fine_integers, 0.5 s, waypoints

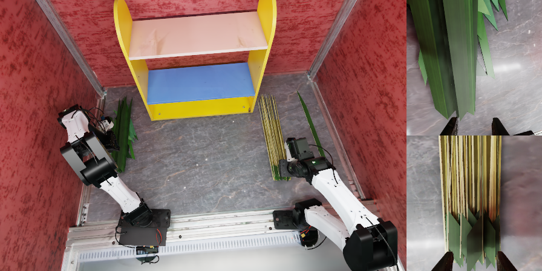R 194 -267 66, 35 2 -93, 3 -100 -1, 37. L 263 453 94, -1 -29 -96, 9 -95 28, 30. Camera -150 47 968, 48 3 -88, 1 -100 -2
19449,-26726,6598,-30777,-461,-5648,3709,26326,45323,9445,28498,1324,-408,2959

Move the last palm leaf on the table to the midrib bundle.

20630,-34229,6702,-30878,-723,-5379,3760,25728,44872,10329,28496,1343,-507,3000
